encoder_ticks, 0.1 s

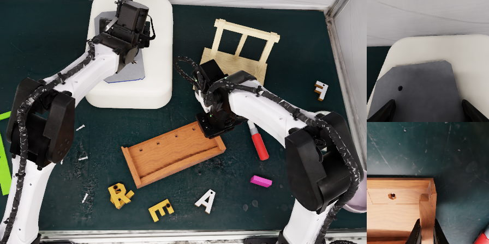R joints 28 111 75 -53 0 5, 312 -143 36, 1 0 -100, 39 -92 0, 15. L joints -25 139 112 -15 -27 -12, 603 104 97, 79 12 -60, 5 -99 -14, 86. Camera -5 5 860, 38 -7 -92, -3 -100 7
2363,3315,2902,1440,2048,2102,15,1758,3627,3322,1874,1746,1907,86

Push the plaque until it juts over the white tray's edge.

2363,3315,2901,1440,2048,2102,0,1780,3613,3304,1837,1698,1882,85
